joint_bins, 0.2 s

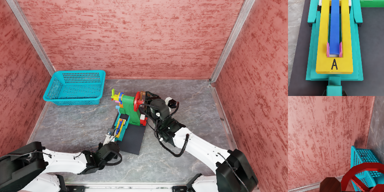R joints 38 77 50 13 20 103, 374 -87 265, 93 29 -22, -24 6 -97, 35. L joints -59 85 24 13 -35 -33, 239 89 36, 77 -18 -62, -23 -97 -1, 12. Camera -123 -66 882, 63 -1 -78, 0 -100 1

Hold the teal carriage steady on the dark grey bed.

126 133 131 130 126 128 96 135 135 134 133 133 134 23
